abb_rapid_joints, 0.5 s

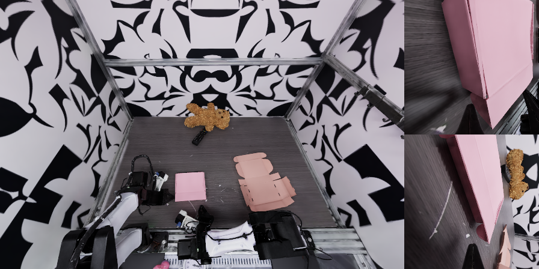R joints 94 121 70 -38 63 19, 125 61 41, 88 6 -47, 46 -28 84, 0. L joints 4 66 20 -31 41 4, 174 206 34, 19 -65 -74, -15 -76 63, 0. Camera -48 65 802, 62 -1 -78, -1 -100 0
T_ROB_R: MoveAbsJ [94.1,121.4,69.6,-38.3,62.9,18.6], vmax, fine, tool0;
T_ROB_R: g_MoveTo 0.0;
T_ROB_L: MoveAbsJ [4.0,65.7,20.0,-31.4,41.1,4.5], vmax, fine, tool0;
T_ROB_L: g_MoveTo 0.0;

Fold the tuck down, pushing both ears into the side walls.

T_ROB_R: MoveAbsJ [91.2,115.1,65.8,-18.4,55.8,-26.1], vmax, fine, tool0;
